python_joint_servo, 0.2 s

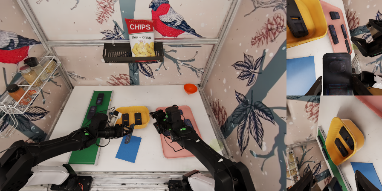R joints 25 66 39 -7 -15 82, 308 -117 172, 62 58 -54, -42 -33 -84, 66. L joints -37 73 33 9 29 -51, 237 21 147, 31 -83 -47, -22 -54 81, 46. Camera -131 -86 847, 68 4 -74, 4 -100 -1
right.servo_j([0.434, 1.160, 0.683, -0.114, -0.270, 1.425])
right.gripper.move(0.066)
left.servo_j([-0.649, 1.268, 0.575, 0.150, 0.498, -0.886])
left.gripper.move(0.046)

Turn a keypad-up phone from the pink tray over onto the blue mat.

right.servo_j([0.427, 1.270, 0.859, -0.382, -0.092, 1.415])
left.servo_j([-0.720, 1.269, 0.662, -0.109, 0.359, -0.698])
left.gripper.move(0.036)
